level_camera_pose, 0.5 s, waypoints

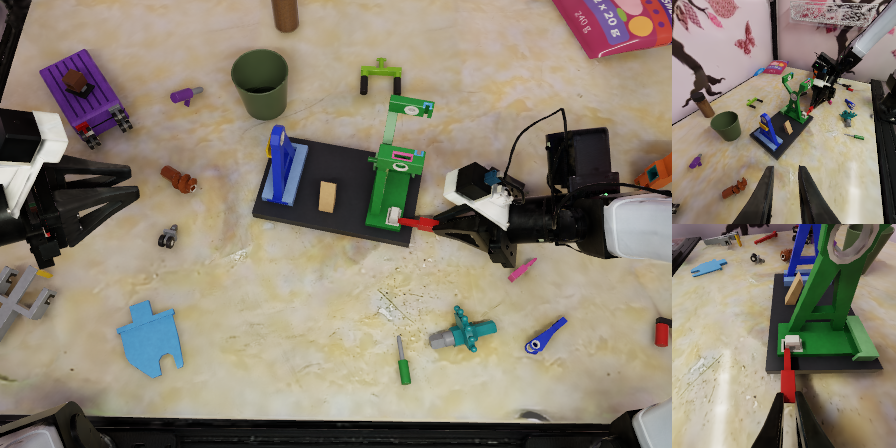R 139 673 296, -84 51 17, 21 2 98, 12. L -216 477 255, 85 30 43, 46 0 -89, 22. Camera 712, -1 91 41, 100 1 0
R535668324416551517521502598012 L446619314585530543546500411022

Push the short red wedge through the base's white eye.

R535668325416552518521499598000 L446619314585529543545500411022
